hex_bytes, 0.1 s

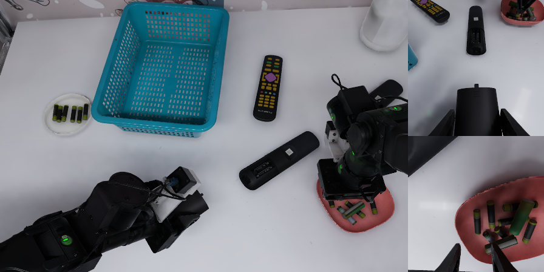R 234 667 228, -1 100 -3, 100 1 4, 35. L -57 636 195, 64 64 42, 55 0 -84, 50. Camera 724, -3 88 47, 100 3 0

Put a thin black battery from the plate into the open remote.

8048027FD80580A8019CD8047FF7FB7F78057F8737
